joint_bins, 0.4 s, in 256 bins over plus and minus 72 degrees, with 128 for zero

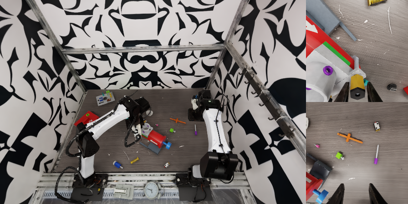R joints -7 81 83 -73 -7 -4, 301 -314 216, 33 9 -94, 0 -100 -10, 36. L joints -47 114 112 -86 -1 118, 259 34 161, 1 3 -100, -28 96 2, 26. Camera -133 -87 921, 62 1 -78, 0 -100 -2

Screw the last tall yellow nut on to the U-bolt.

128 128 128 128 128 128 101 128 128 128 128 127 126 108
